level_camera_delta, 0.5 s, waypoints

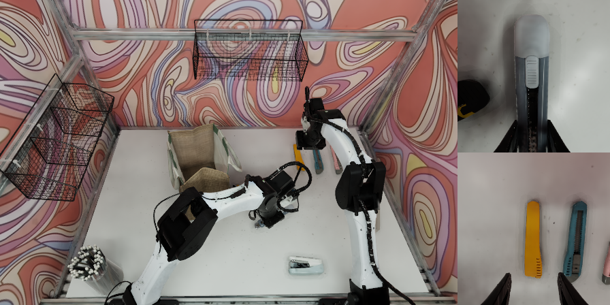R 299 790 671, 0 94 33, 100 0 1, 50. L 145 853 402, 24 96 13, 49 0 -87, 28. Camera 888, 0 77 63, 100 0 0

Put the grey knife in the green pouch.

R492497494502495501513 L480416501502494498472
